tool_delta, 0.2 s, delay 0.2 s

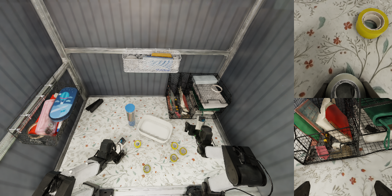R 345 777 454, 0 38 92, 99 15 -6, 90. L -152 858 290, 42 76 50, 77 0 -64, 47. Camera 871, 1 74 67, 100 -2 0

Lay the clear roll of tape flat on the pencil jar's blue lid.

L557489458503498496454
